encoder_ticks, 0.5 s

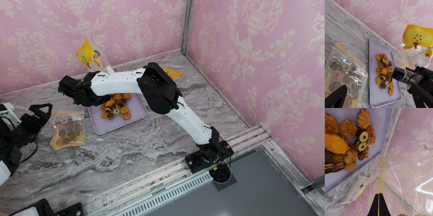R joints 51 131 114 -51 57 -50, 425 2 156, 77 -37 -52, 61 19 77, 3. L joints 2 58 27 9 26 -40, 330 241 191, 84 -41 -35, -3 -70 72, 95. Camera -200 -9 712, 58 -25 -78, -40 -92 -1
2628,3544,3350,1462,2693,1478,3,2071,2708,2357,2147,2342,1597,95

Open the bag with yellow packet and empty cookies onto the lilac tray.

2633,3542,3299,1539,2706,1475,0,2071,2708,2357,2147,2342,1597,95
